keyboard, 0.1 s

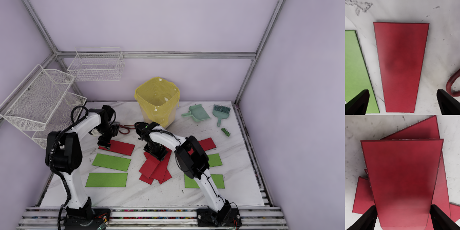R -82 869 406, 5 100 -3, 81 -6 -58, 73. L -349 850 487, 0 100 -1, 21 1 98, 89. Camera 905, 1 78 63, 100 -1 0

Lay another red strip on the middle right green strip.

R> f1 x5 L> w1 x1
